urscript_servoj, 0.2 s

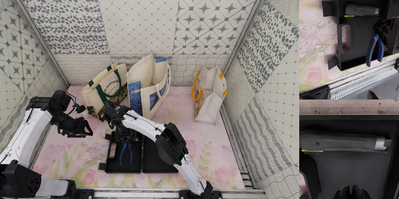R joints 55 130 118 -77 1 55, 259 58 84, 1 1 -100, 0 -100 -1, 23. L joints -1 81 82 -90 26 -1, 223 228 218, -1 -46 -89, 0 -89 46, 43. Camera -112 -74 885, 63 2 -77, 1 -100 -1
servoj([0.9635, 2.2622, 2.0576, -1.3404, 0.0217, 0.9520]) # right
rq_move(192) # right
servoj([-0.0186, 1.4170, 1.4310, -1.5752, 0.4606, -0.0191]) # left
rq_move(139) # left

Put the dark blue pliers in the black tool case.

servoj([0.9646, 2.2762, 2.0730, -1.3672, 0.0235, 0.9539]) # right
rq_move(255) # right
rq_move(141) # left
